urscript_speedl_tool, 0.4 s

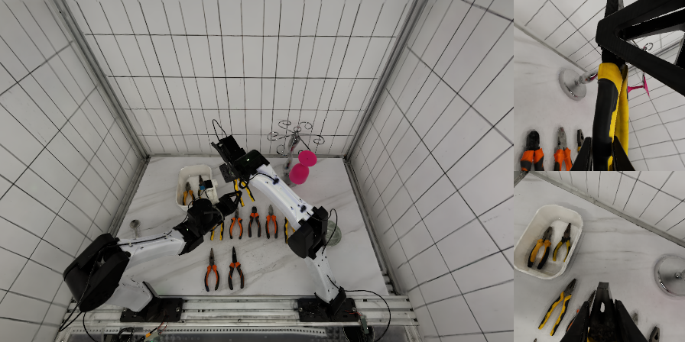R -90 633 540, -23 76 61, 90 -7 43, 25. L -71 686 461, 60 15 79, 51 -83 -23, 16. Camera 899, 0 76 65, 100 0 0

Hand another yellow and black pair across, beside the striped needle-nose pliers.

speedl(in_tool([-0.001, 0.002, 0.002, 0.00, 0.00, 0.00]), a=5) # right
rq_move(255) # right
speedl(in_tool([-0.004, -0.008, 0.000, 0.02, 0.00, 0.00]), a=5) # left
rq_move(171) # left
